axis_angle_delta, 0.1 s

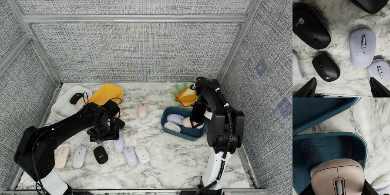R 342 -312 115, -16 7 -99, -91 38 17, 58. L 254 146 94, -1 1 -100, 10 -100 -1, 88. Camera -124 -49 880, 64 -1 -77, -1 -100 0

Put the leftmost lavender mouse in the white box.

right gripper: 4.2
left position: 1.5 -3.6 -0.8; rotation: -0.02 -0.01 1.00 6.5; gripper: 8.9
